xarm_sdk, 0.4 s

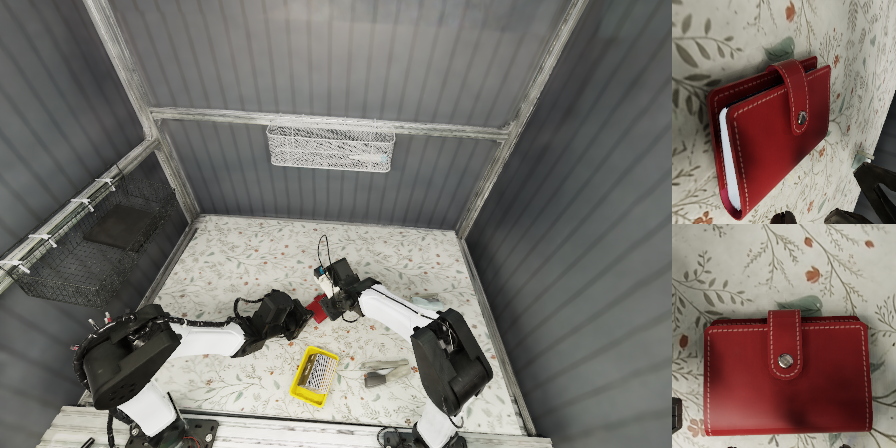R 336 -56 71, 34 32 -88, 69 -73 0, 41. L 308 6 56, 56 -58 -59, 42 -42 81, 0. Camera -78 -69 843, 70 1 -71, 5 -100 3
right.set_servo_cartesian([335.9, -55.8, 70.6, -180.0, -28.0, 43.3])
right.set_gripper_position(362)
left.set_servo_cartesian([307.6, 6.1, 55.5, 126.3, 0.4, 44.5])
left.set_gripper_position(0)

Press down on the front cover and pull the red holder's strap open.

right.set_servo_cartesian([361.0, -33.6, 51.8, -179.9, -28.7, 43.9])
right.set_gripper_position(317)
left.set_servo_cartesian([314.0, -6.8, 32.6, 126.0, 0.5, 44.8])
